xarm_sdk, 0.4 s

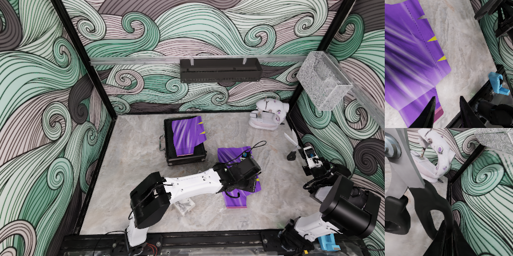R 333 -481 128, 97 -10 -21, 3 -84 54, 10. L 199 -167 138, 26 -58 -78, -44 -79 43, 36. Camera -116 75 884, 64 -1 -77, -2 -100 -1
right.set_servo_cartesian([333.0, -480.6, 128.1, 111.0, -54.3, 66.8])
right.set_gripper_position(90)
left.set_servo_cartesian([199.0, -166.7, 137.9, 150.7, -27.3, -14.9])
left.set_gripper_position(324)

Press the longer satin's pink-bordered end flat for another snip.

right.set_servo_cartesian([334.0, -489.6, 131.5, 100.8, -1.2, 80.9])
right.set_gripper_position(0)
left.set_servo_cartesian([166.8, -132.4, 110.7, 153.6, -20.4, 2.5])
left.set_gripper_position(323)
